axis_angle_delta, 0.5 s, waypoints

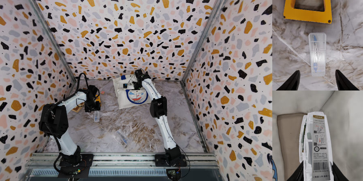R 514 -37 101, 16 49 -85, 96 11 25, 41. L 333 248 75, 10 2 -99, 17 -99 0, 64. Camera -148 -63 884, 65 -1 -76, 0 -100 2

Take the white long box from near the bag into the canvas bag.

right position: -0.5 -0.2 -1.8; rotation: -0.63 0.78 -0.01 2.6; gripper: 3.4
left gripper: 6.4
